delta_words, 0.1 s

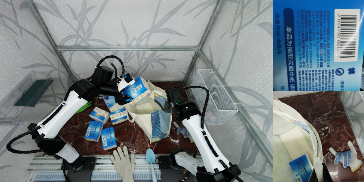R 220 607 390, 16 79 60, 97 -3 -22, 8. L -28 489 393, 81 54 21, 26 -1 -97, 77. Camera 881, 0 76 65, 100 0 0

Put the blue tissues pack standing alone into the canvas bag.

R tipaway 0 close 7 L right 8 down 28 away 10 ccw 2 tipleft 8 close 7
